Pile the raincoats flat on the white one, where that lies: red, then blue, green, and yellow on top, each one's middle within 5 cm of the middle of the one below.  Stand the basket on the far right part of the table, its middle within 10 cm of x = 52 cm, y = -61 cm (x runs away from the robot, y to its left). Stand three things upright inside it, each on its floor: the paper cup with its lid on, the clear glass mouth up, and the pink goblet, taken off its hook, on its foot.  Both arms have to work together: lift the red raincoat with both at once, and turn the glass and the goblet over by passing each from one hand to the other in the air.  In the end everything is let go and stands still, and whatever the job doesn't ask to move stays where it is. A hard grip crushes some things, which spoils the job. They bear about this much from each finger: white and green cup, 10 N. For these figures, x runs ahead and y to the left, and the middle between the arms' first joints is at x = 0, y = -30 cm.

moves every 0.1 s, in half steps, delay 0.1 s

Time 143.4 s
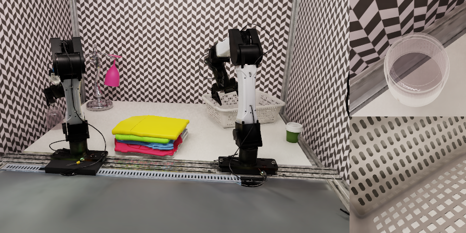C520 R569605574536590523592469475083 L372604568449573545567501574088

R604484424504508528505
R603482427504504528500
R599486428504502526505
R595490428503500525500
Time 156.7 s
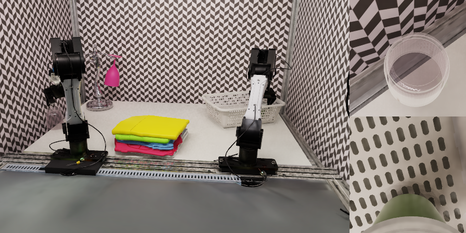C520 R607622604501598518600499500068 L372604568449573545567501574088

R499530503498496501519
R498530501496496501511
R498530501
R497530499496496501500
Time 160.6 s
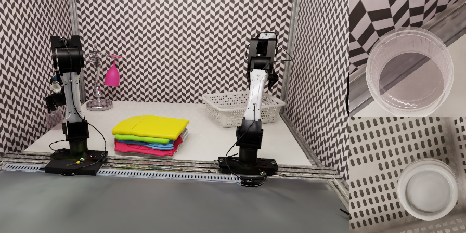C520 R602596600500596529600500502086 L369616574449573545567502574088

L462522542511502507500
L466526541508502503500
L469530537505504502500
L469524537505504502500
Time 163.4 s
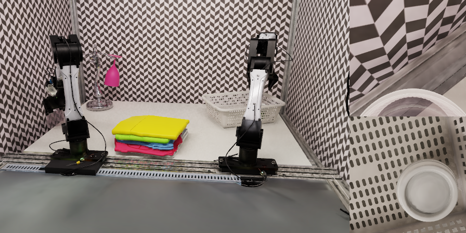C520 R602597601500596529600500502086 L361619581448571547568501573071

L501486504
L498490501
L497496499
hold
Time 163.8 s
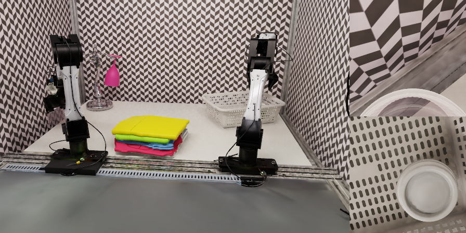C520 R602597601500596529600500502086 L362617581448570548568500573071

hold
hold
hold
hold
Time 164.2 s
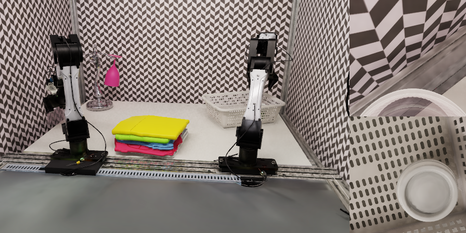C520 R602597601500596529600500502086 L361617581447570548568501574071

R468486495500500517495 L533468498501500497500
R437472492502502533495 L567436496503502497500
R407458486501504549495 L597418497506506487500
R392446485503504559495 L605422494507506480500
R384438482504504562495 L611456488504508466500
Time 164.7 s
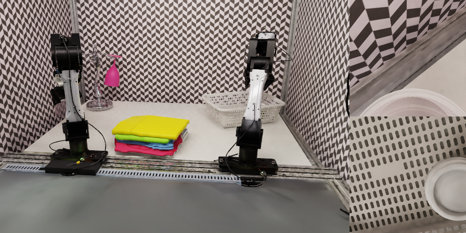C520 R595595600488595529599513501080 L373605584451568555571495570071

R381432481505506564495 L620484484500512455500
R380426477505506564495 L631496489501518446500
R377418474508506566495 L640492496506522442500
R377410474510506565495 L644486503511524440500
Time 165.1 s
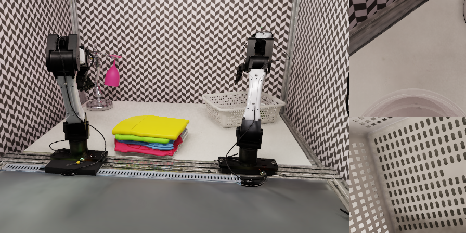C520 R579593599462588528592540498073 L391597584468572562574478563071

R378406478512508566495 L648480506513524437500
R381404485514508565495 L647476509515526437500
R384406488516508565495 L648472512515526437500
R386406492516506565495 L649468514517526438500
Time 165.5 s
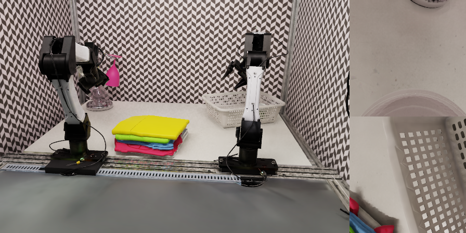C520 R562587594439574529576565493066 L414593584497572570572454551071

R388404493518506564495 L650462518521526436500
R393400495518506564495 L649458521523526436500
R398398496520506563495 L646458519523526436500
R403396498520506563495 L644462518521526436500
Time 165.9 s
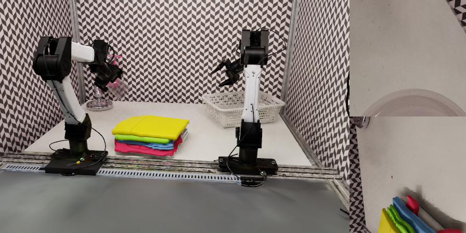C520 R543581592421552533551585489058 L439586586528560575559428535071

R406394499522506562495 L644464518522528438500
R411390502523506560495 L638466520520528441500
R413386503524504557495 L634466520519526444500
R418380503526504557495 L627460520520524445500
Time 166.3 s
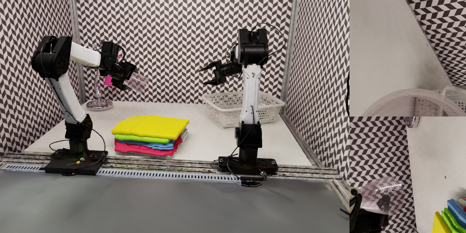C520 R529578590413532537529595486052 L457583588549545575543413524071

R420378498528504556495 L622456518523524447500
R448386498527504543495 L615456514523524448500
R476396498528504528495 L609456512522524451500
R501408502527506515500 L597458508521522454500
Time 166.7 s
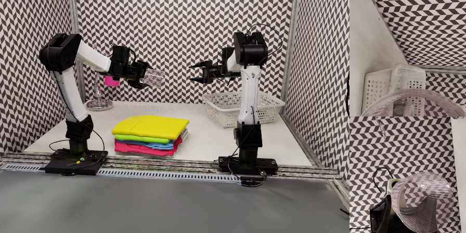C520 R516571589408510538505599487044 L478578591565524572522403513071

R506432500523504509500 L586458506520520458500
R507446497519504504500 L566456505521516464500
R507454495516504503500 L553456504519514471500
R507460495515502501500 L532458501517512478500
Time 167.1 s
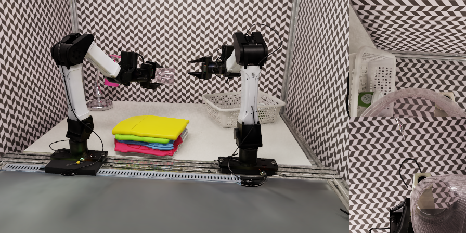C520 R516567590408505539502600491043 L488577592572513569509401509071

R505468496511502502500 L522462500513510484500
R504484500506502500500 L515472499511508489500
R503496503 L512482498508508493500
L512488498509508495500
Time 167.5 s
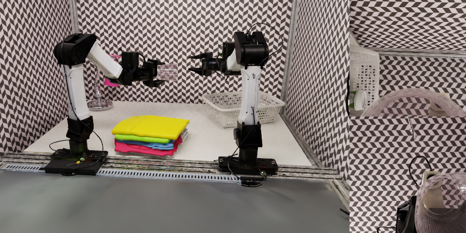C520 R516562589408502540501600497043 L490573592573506568503400505071

L512490498507508495500
L510494498506506498500
L506496498504504499500
L504496499
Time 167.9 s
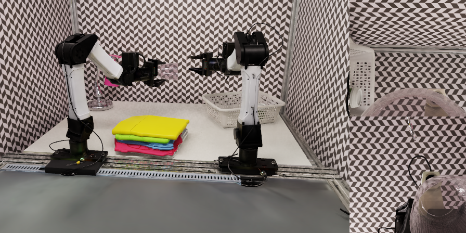C520 R517562589409503540501600497043 L491573592575503566501400503071

hold
hold
hold
hold
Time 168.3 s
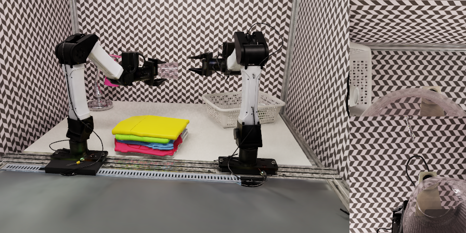C520 R517562590409503540502600496043 L491572592575502566501400502071

hold
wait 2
R471498502
R445498508503498501500
R448498509
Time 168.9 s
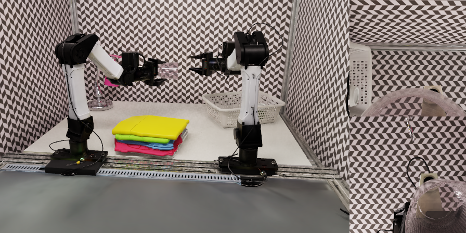C520 R515561590409502541502600498043 L491572592575502566501400502071

R442506509
R451518517
R456522519
R456524514
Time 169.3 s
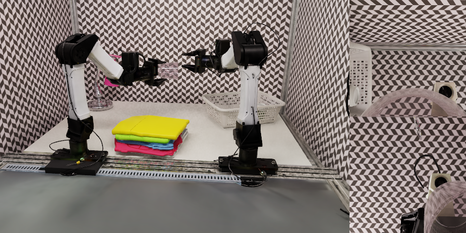C520 R507559590408501540501600500043 L491572592575502566501400502071

R463522514
R466522513
R475524512
R476526511494500500500
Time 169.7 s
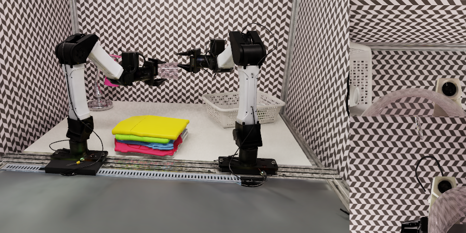C520 R503558591409501540501600501043 L491572592575502566501400502071

R476528511494498500500
R472526511494498500500
R471524509
R475522507
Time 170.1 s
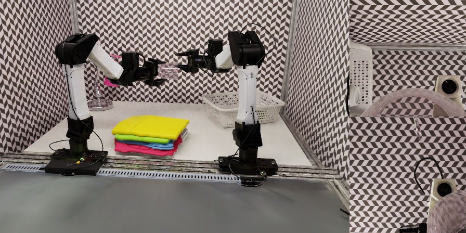C520 R500559591409501540501600500043 L491572592575502566501400502071

R481522507
R486524509
R486524508494498500495
R486526508494498500495
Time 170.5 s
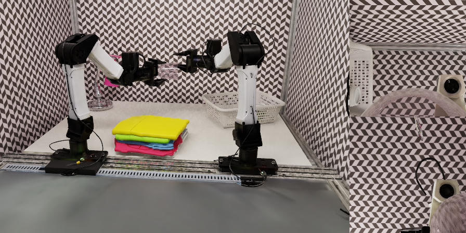C520 R499559592409501541501600500042 L491572592575502566501400502071

R489522504496498500490
R494510502498500501490
R500498500500500500490
R499496498500500500490
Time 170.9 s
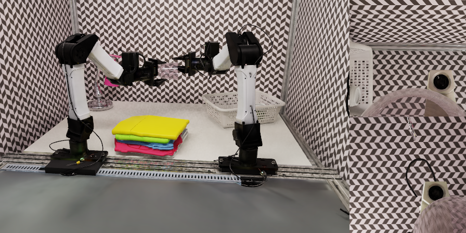C520 R498562593408503540502600498027 L491572592575502566501400502071

R499498498500500500490
R499498498500500500490
R499498498500500500491
R499498498500498500492
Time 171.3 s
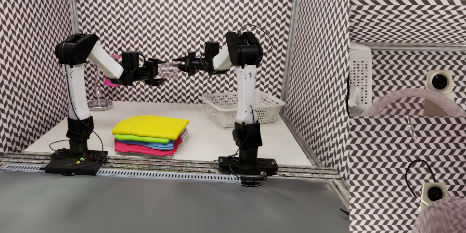C520 R498562593409503541502600498013 L491572592575501566501400501071

R499498496500498500494 L497506499
R499498496500498500495 L499506498
R499500498496500501495 L500506500
R499500498494500502495 L498504501
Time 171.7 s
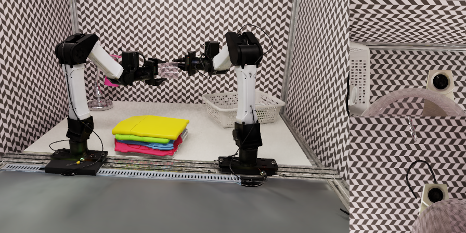C520 R498562593409502541503600501009 L491572592576501566500400503071

R499500498494500502495 L498506501
R499500498494500502505 L500504500
R499500498494500502500 L500504500
R499500498494500502500 L498504501
L500504500
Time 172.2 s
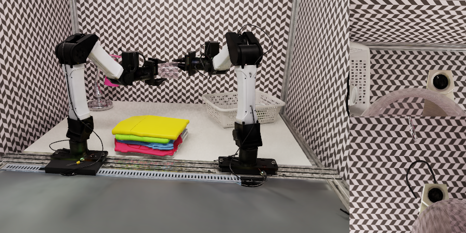C520 R498562593409502541503600500009 L491572592575501566500400502071

L500504500
L500504500
L499504498
L500504500
L499504498
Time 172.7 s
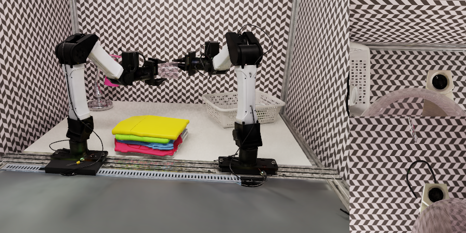C520 R498562593409502541502600499009 L491572592575501566500400502071

L499504498
L500504500
L499504498
L499504498
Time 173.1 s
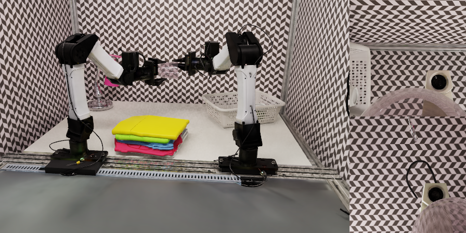C520 R498562593409502541501600498009 L491572592575501566500400502071

hold
hold
hold
hold
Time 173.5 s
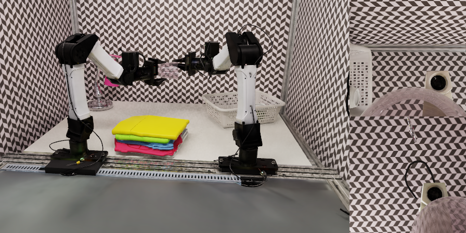C520 R498562593409503541501600496009 L491572592575502566501400501070

hold
L499502498499502498520
L499502498497502499520
R502496499508500499500 L500500500497502497513
R508494503510500498500 L500496500496500495500
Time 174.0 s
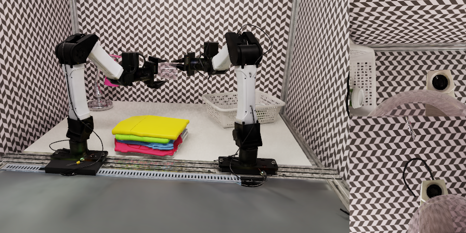C520 R497563592408503540501600493008 L491573592575503566504400500089

R510494505510502498500 L500494500495500493500
R508494503510500498500 L499494503495500493500
R505494502510500498500 L469494497498500494500
R504494500508500499500 L441494490
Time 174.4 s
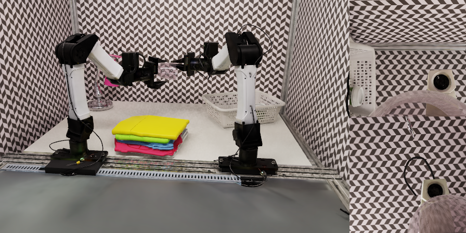C520 R497563592408503539501600495008 L491573591576503565503400502089

R505496502 L426492485
R534496504503502497500 L421486489502498499500
R563500504502502493500 L429488488503500501500
R573502500499500492500 L438496489
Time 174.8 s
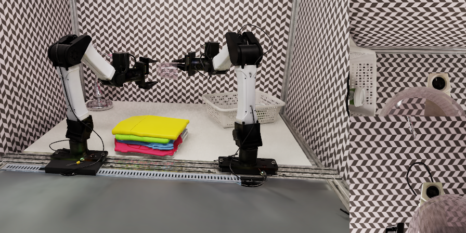C520 R501562593409503540503600499008 L478572590574502567501400502089

R571512496495498482500 L442504499501496513500
R558524491491496471500 L445508506501494521500
R550536492487496460500 L452512520504488533500
R544532492489496453500 L458516531505482541500
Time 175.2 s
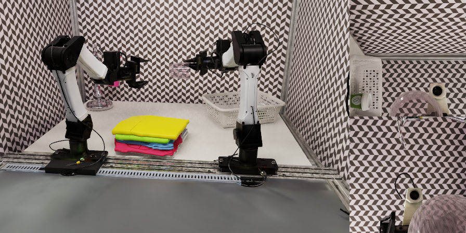C520 R513564595410513543514599499008 L469573591571507570508400502089

R545536489486496447500 L467514542507478547500
R546548485483496444500 L463508550508474550500
R550562485481498443500 L459510556509470552500
R553578486476500443500 L456518559507470553500
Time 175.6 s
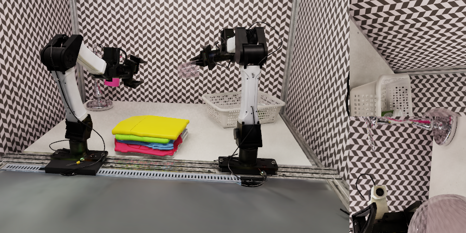C520 R520561595416532544537593504008 L465574596563518576528404500089

R554594490471500440500 L457528561506468555500
R555596488469502441500 L456530559504468556500
R556588485471502440500 L454524558506468555500
R559578482474502442500 L457518557506468555500
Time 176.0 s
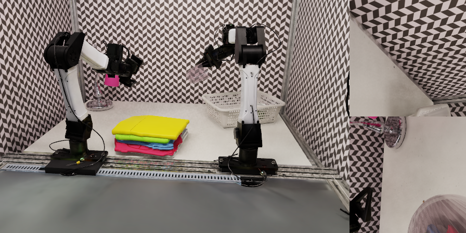C520 R528568597430556544562579499008 L459578605546530584550413504089

R561572486475502441500 L459516556506468555500
R563570485476502443500 L459516554506468555500
R563572485474502442500 L456516553507468557500
R563572485474502442500 L454514554507468557500
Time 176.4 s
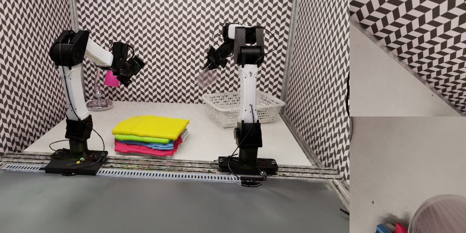C520 R537573597448573544581559497008 L455581612527536589569428509089

R563568485475504441500 L454510554509468557500
R564566482475504441500 L454508554508468555500
R564564482475504441500 L454506554508468555500
R560560484478504442500 L456502553508468555500
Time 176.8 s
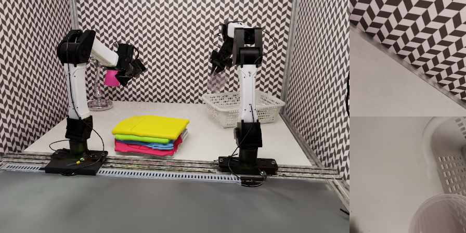C520 R547579598472586542593535492008 L450585620506539592583447517089

R556566485477502445500 L456500553510468554500
R556568485477504445500 L458496552510468554500
R550588485479504455500 L458494552512468553500
R544604486477502462500 L459490550512468553500
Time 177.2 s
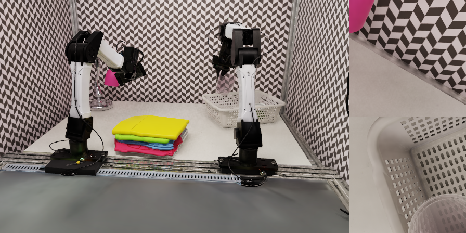C520 R554584599493591540599511491008 L444588628485536592591468527089

R533620485477502474500 L461488545513470551500
R525612493483502483500 L464488541511470547500
R517602500488502490500 L469486535511474541500
R515602501491502493500 L469486537511474541500
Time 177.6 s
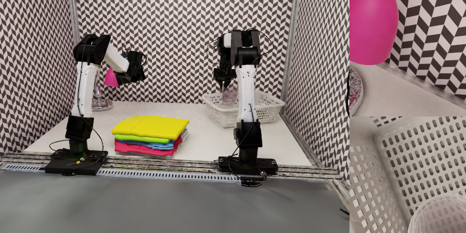C520 R558600597501594534600502491008 L440590634468527591592488536089

R513606501490502495500 L467488538510472543500
R510590498490502495500 L472486532509476535500
R512578498490502495500 L466492534509474535500
R509570496490502495500 L462492536510472539500
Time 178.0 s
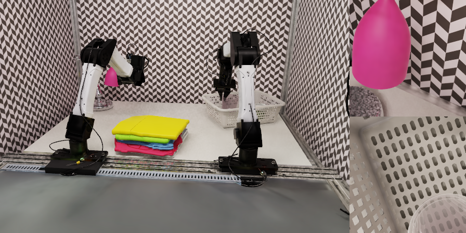C520 R558610598501594534600502491008 L438590639457517588590504543089

R510564492488502496500 L459502543516472541500
R508564488486504497500 L450516543516472543500
R509560484486504497500 L440528540523476538500
R506558483486504497500 L439528536528480534500
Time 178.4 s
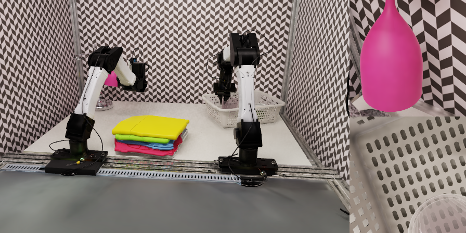C520 R558615599501593536600502492008 L433596647447502585583519552089

R506550481486504497500 L440530533537486529500
R506544481484504497500 L443530530540492526500
R507540480483504496500 L460510519532496518500
R507540478483504496514 L479490508523500510500
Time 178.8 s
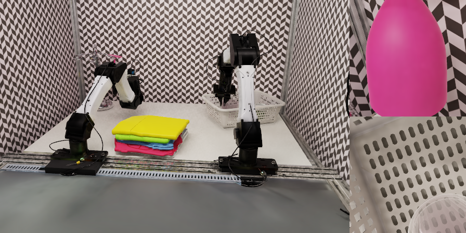C520 R558616599501593536600502492008 L424606653443485580577523559089

R507538478483504496507 L496470500517500504500
R507538478483504496500 L503470501513502501500
R506536476481504496500 L503484503507502502500
R504530477484502497500 L503492503
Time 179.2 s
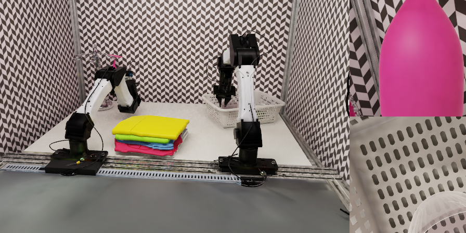C520 R559619599503594534600500491015 L422603652443479579577520561089

R502516482489502500500 L503496503
R499506487494502500500
R499502492496502501513 L501506502
R498500494498500501513 L501508502
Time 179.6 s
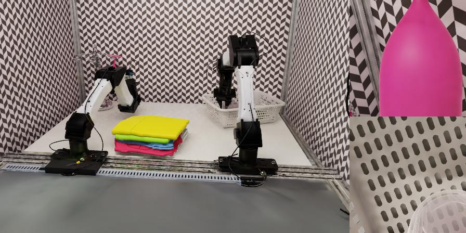C520 R560621597504595530600499491020 L423601653443477579577519561089

R497500499498500501507 L501510502
L501510502
L500510500
R500496504 L500508500
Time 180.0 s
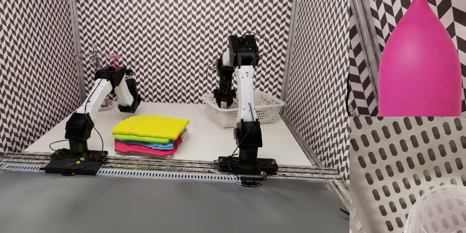C520 R560622596504596528600499490027 L423602653443477579577519561089

R498468505 L500506500
R498442505 L500506500
R494418500507500502500 L498504501
R490408491511500500500
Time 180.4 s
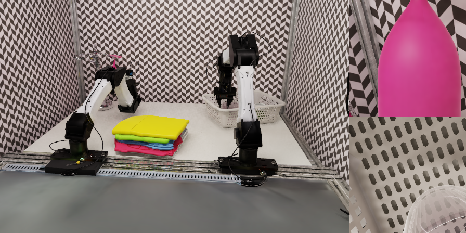C520 R559616598504596529600499490027 L423602653443477579577519561089

R492424484511500500500
R487406483519500499500
R480394486525500499500
R475392486527500498500
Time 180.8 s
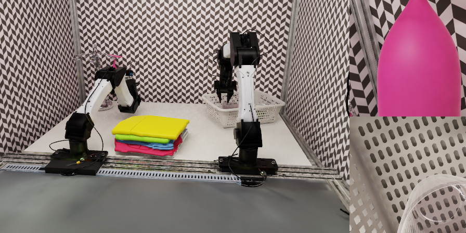C520 R558608595504595532599499489027 L423602653443477579577520561089

R482416487521500499500
R487432488516500498500
R491444488514500497500
R489442489516500496500
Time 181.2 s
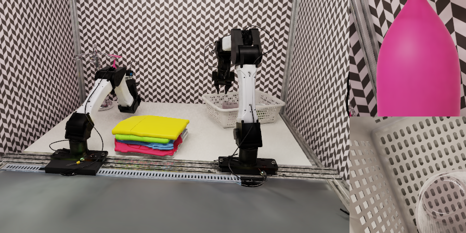C520 R556599594505592538599499490027 L423602653443478579577520561089

R490436491518500497500
R493436492519500499500
R495444493516500498500
R493452494515500499500
